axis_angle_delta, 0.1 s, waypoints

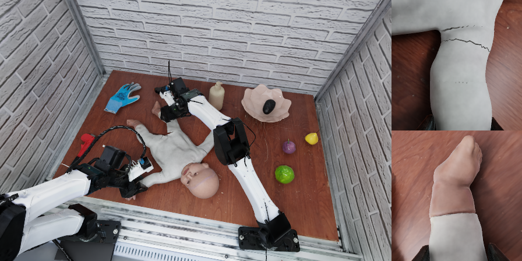R 497 94 38, 23 53 -81, 64 -71 -28, 49. L 169 153 36, 18 -54 -82, -86 -49 13, 43. Camera -118 -47 846, 56 1 -83, 4 -100 2

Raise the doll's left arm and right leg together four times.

right position: 1.0 0.0 2.8; rotation: 0.40 -0.92 -0.07 8.2; gripper: 4.2
left position: 0.2 0.3 2.5; rotation: 0.87 0.45 0.20 13.3; gripper: 3.7
